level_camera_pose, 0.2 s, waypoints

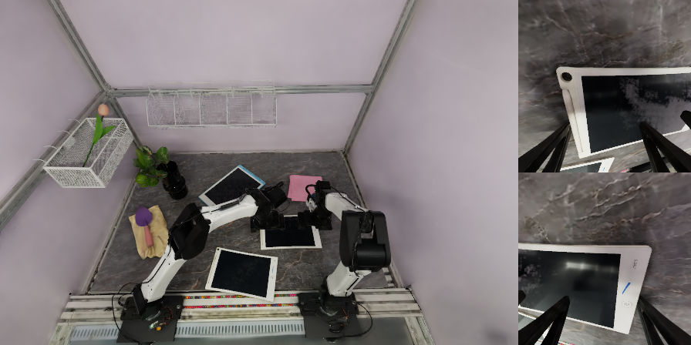R 216 853 396, -19 98 1, 98 18 3, 90. L 47 852 388, 21 98 0, 98 -21 3, 90. Camera 874, 0 77 64, 100 0 0
R554713349481598501598518503090 L512713347521598500598479503090

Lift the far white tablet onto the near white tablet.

R551712346477597498597523503090 L515713346524597500597476503090
